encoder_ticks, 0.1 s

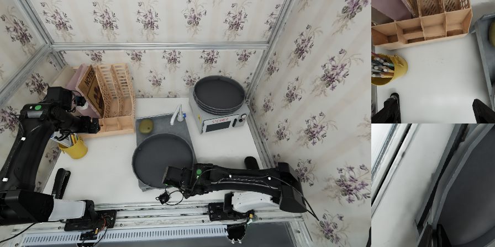R joints 73 68 48 -53 16 -50, 106 -84 111, 35 21 -91, 77 49 41, 5. L joints 1 80 88 -73 2 3, 305 302 258, 43 -1 -90, -4 -100 0, 87. Camera -151 -71 844, 62 -6 -78, -7 -100 2
2883,2819,2589,1448,2228,1477,5,2054,2954,3048,1217,2069,2082,87

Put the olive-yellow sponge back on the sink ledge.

2883,2819,2589,1448,2228,1477,0,2055,2939,3045,1223,2080,2089,87
